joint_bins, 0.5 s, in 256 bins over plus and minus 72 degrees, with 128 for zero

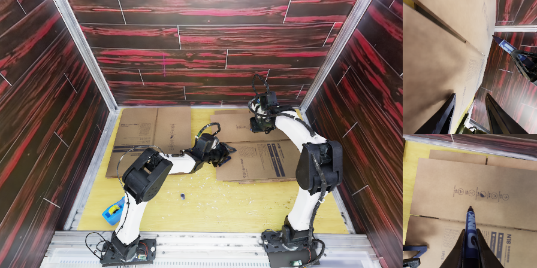R joints 5 107 90 -44 -1 -1, 460 -255 146, 46 6 -89, 11 -99 0, 18. L joints -43 123 71 23 26 -79, 361 -128 81, 28 -86 -44, 19 -40 90, 51. Camera -120 35 874, 61 -3 -79, -6 -100 -1

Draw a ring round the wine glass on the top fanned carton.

128 134 133 127 128 128 0 128 128 128 127 128 128 138
